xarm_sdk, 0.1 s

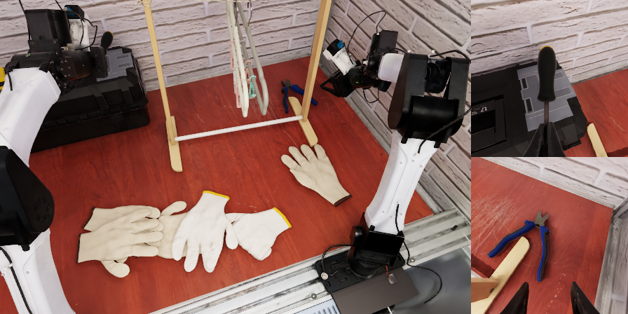R 491 -473 107, 72 26 -65, 41 -91 9, 42. L 603 154 257, 81 -26 -53, -31 -95 0, 5. Camera -106 31 721, 56 -19 -81, -32 -95 0
right.set_servo_cartesian([491.4, -472.9, 107.0, 171.7, -49.1, 30.8])
right.set_gripper_position(381)
left.set_servo_cartesian([602.6, 153.6, 257.1, -180.0, -57.9, -17.9])
left.set_gripper_position(42)

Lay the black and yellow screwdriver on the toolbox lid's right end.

right.set_servo_cartesian([522.3, -453.9, 66.6, 181.2, -37.6, 26.1])
right.set_gripper_position(387)
left.set_servo_cartesian([633.9, 159.0, 215.0, -179.9, -54.3, -13.1])
left.set_gripper_position(0)
